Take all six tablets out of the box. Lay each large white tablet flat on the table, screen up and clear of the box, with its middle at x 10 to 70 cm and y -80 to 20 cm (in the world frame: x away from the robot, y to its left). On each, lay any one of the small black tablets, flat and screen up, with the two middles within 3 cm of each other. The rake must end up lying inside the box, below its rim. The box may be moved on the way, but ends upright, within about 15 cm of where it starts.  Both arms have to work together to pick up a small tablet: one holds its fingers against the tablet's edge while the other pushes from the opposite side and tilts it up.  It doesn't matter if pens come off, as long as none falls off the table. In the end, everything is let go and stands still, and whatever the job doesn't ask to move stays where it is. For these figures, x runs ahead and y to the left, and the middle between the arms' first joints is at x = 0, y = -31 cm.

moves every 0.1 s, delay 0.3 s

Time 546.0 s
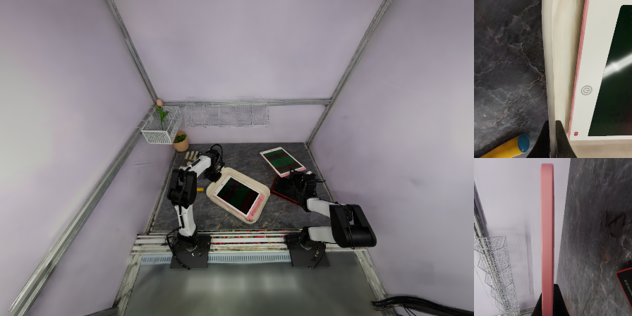C551 R590685383494525597507597475005 L466707363506600497585493447003

R525475531509508500496 L500529475486502502498
R531477537509510500496 L500529475486502502498
R524477530509508500496 L500529475486502502498
R525476530509508500496 L500529475486502502498
R527475532510508500496 L500529475486502502498
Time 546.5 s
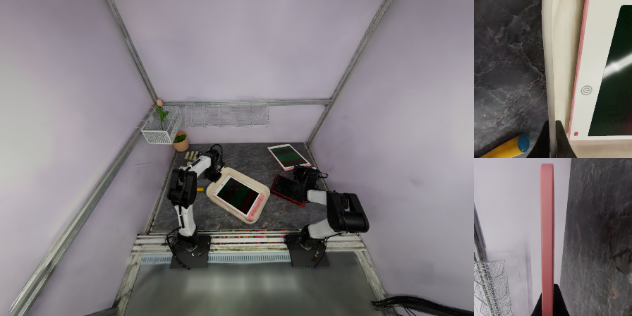C551 R602685393507526596505596473005 L466707363506600497585493447003

R533475538510510500496 L500529475486502502498
R526477530510508501496 L500529475486502502498
R520490525508506501496 L500529475486502502498
R516502523506504501496 L500529475486502502498
R517512527504504501496 L500529475486502502498
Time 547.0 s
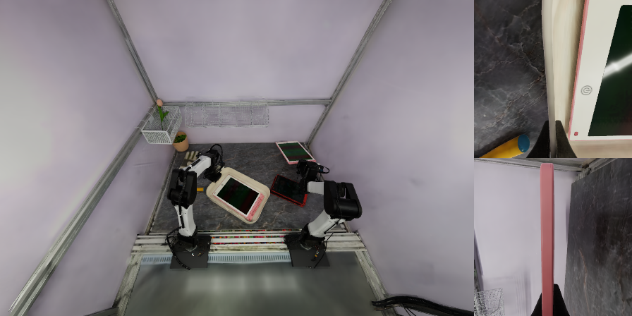C551 R613685403519525595504596474005 L466707363506600497585493447003

R514503522506503501496 L500529475486502502498
R508499518505502501496 L500529474486502502498
R502495516506500501496 L500529475486502502498
R500496517506499501496 L500529475486502502498
R499494515506499501496 L500529475486502502498
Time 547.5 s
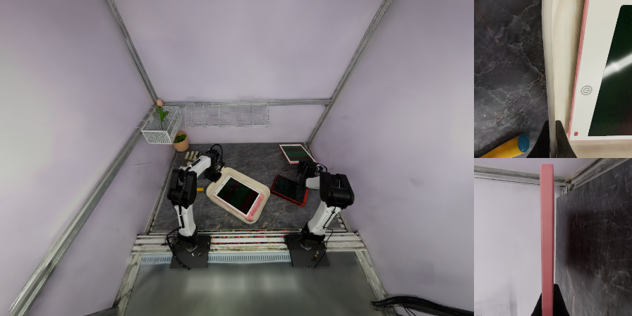C551 R618698407524532591502594466005 L466707363506600497585493447003

R498495514505499501496 L500529474486502502498
R498497513504499501496 L500529475486502502498
R498500513503499501496 L500529475486502502498
R498502512 L500529475486502502498
R498504510501498501496 L500529475486502502498
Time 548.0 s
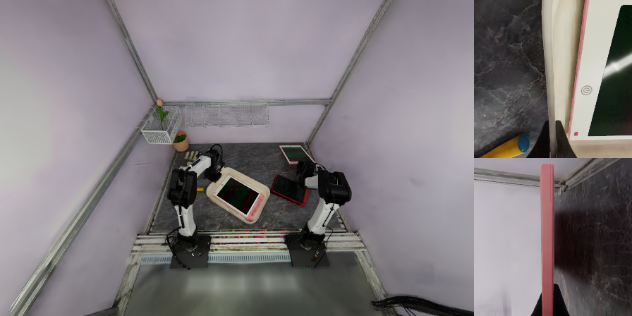C551 R619700409525532591501594466005 L466707363506600497585493447003

R498506509 L500529475486502502498
R497508508499498501496 L500529475486502502498
R496511508498498502496 L500529475486502502498
R496510507498498502496 L500529475486502502498
R496510506497498502496 L500529475486502502498
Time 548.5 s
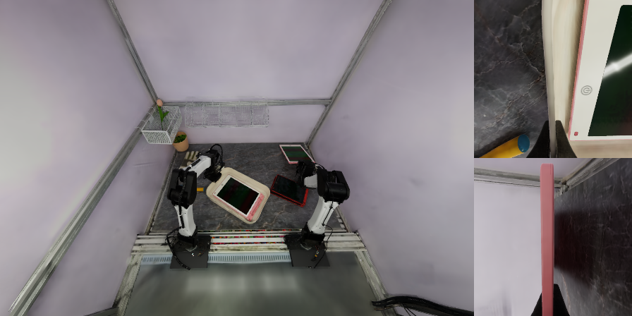C551 R619701410525531592501595468005 L466707363506600497585493447003

R496510505497498502496 L500529475486502502498
R496510505497498502496 L500529475486502503498
R496510505497498501496 L500529475486502503498
R496509505497498502496 L500529475486502502498
R496509503497498501496 L500529475486502502498
R497509501497498501496 L500529475486502502498
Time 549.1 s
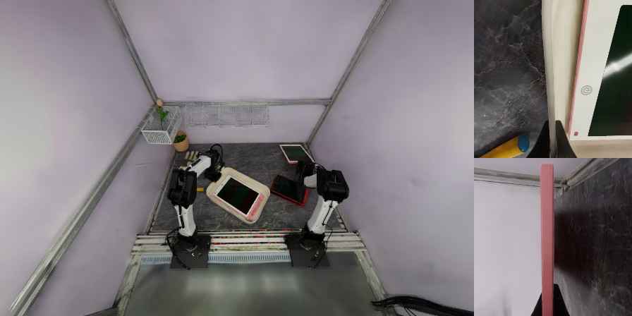C551 R619701411525531592501595468005 L466707363506600497585493447003

R497508499497499501496 L500529475486502502498
R497508499497499501496 L500529475486502502498
R497508498 L500529475486502502498
R498508498 L500529475486502503498
R498508498 L500529475486502502498
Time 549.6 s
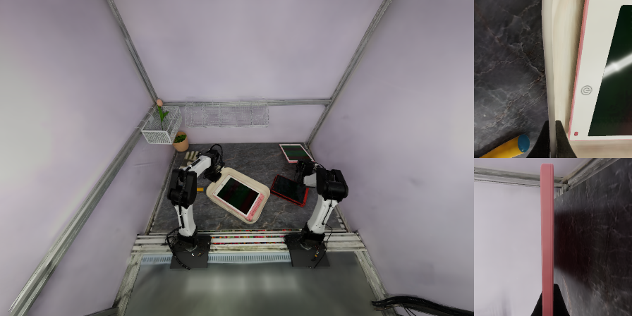C551 R620702413525531592501595468005 L466707363506600497585493447003

R497508498 L500529475486502502498
R498507498 L500529475486502502498
R498507498 L500529475486502502498
R498507498 L500529475486502502498
R498507498 L500529475486502502498
R498507498 L500529475486502502498
R498506498 L500529475486502502498
R498505499 L500529475486502502498
R498504499 L500529475486502502498
R498504499 L500529475486502502498
R498504499 L500529475486502502498
R498504499 L500529475486502502498
R498504499 L500529475486502502498
R498503500494499501540 L500529475486502502498
R498502502489499500540 L500529475486502502498
R501503500486501499527 L500529475486502502498
R507490504490502496500 L500529475486502502498
R511483503493503494500 L500529475486502502498
R511491496491503494500 L500529475486502502498
R511497491488503494500 L500529475486502502498
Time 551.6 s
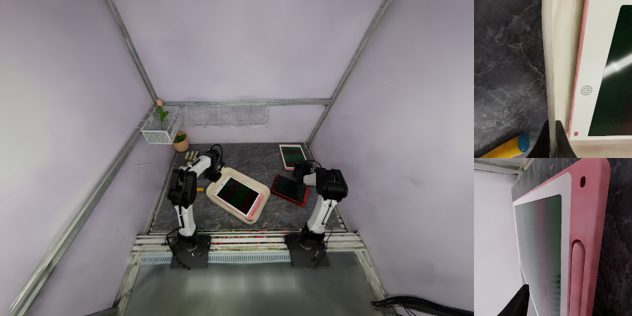C551 R616716409518557580499582443044 L466707363506600497585493447003

R511502487484504494500 L500529475486502502498
R511504483482504494500 L500529475486502502498
R511506479481504493500 L500529475486502502498
R511505477481504493500 L500529475486502502498
R512503476481504493500 L500529475486502503498
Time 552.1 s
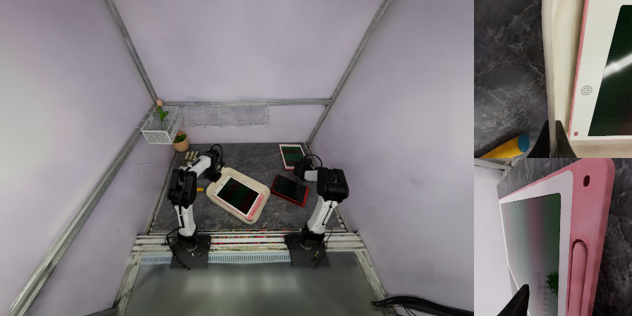C551 R616717408517566573500574433044 L466707363506600497585493447003

R512503471482504494500 L500529475486502503498
R512502467483504494500 L500529475486502502498
R512491467484504493500 L500529475486502502498
R513480470485504493500 L500529475486502502498
R514464476488504493500 L500529475486502502498
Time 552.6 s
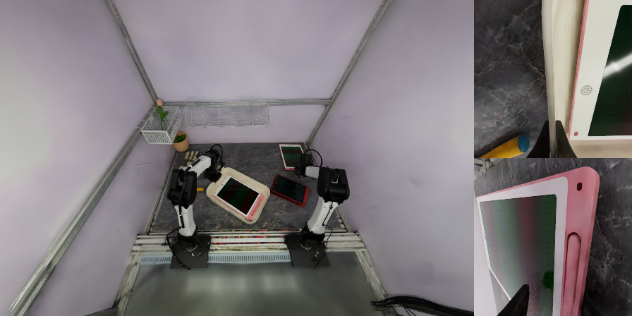C551 R615719402517579559501559420044 L466707363506600497585493447003

R515448485492504493500 L500529475486502502498
R505431490498500492500 L500529475486502502498
R496416495503497491500 L500529475486502502498
R498428500507497491500 L500529475486502502498
R492441499508495491500 L500529475486502502498
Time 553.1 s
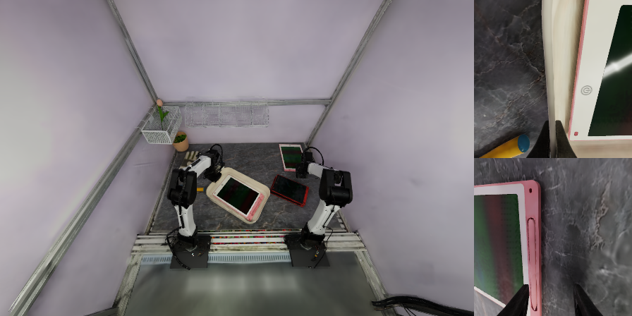C551 R614716390515591537501538407044 L466707363506600497585493447003

R488455495506494492500 L500529475486502502498
R481458492505492492500 L500529475486502502498
R477458492506490492500 L500529475486502502498
R477459492507490493500 L500529475486502502498
R478462492507490493500 L500529475486502502498
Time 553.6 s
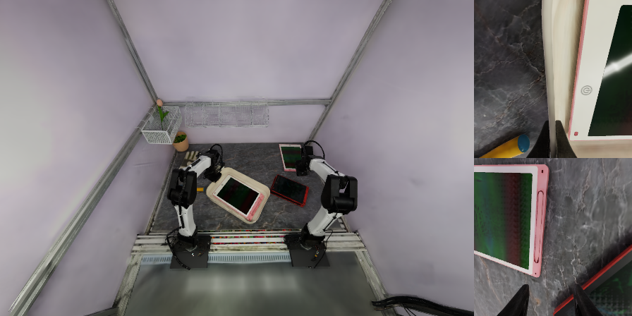C551 R602703381511594532514530406044 L466707363506600497585493447003

R476467491507490494500 L500529475486502502498
R475470490507490494500 L500529475487502502498
R474472490507490495500 L500529475486502502498
R474473490507490495500 L500529475486502502498
R474475491507490496500 L500529475486502502498
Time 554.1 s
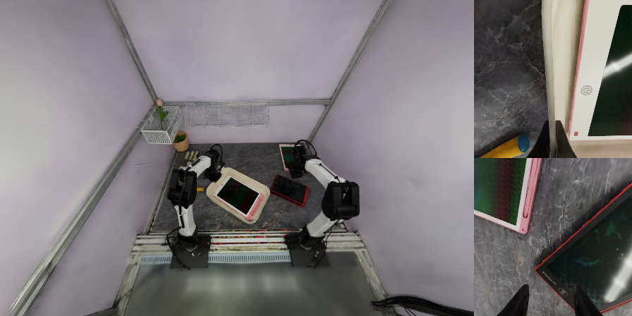C551 R588698373506596527529524407044 L466707363506600497585493447003

R473476492507490497500 L500529475486502502498
R472477492507490497500 L500529475486502502498
R471478492507490498500 L500529475486502502498
R469478493508491499500 L500529475486502502498
R469477495508491500500 L500529475486502502498
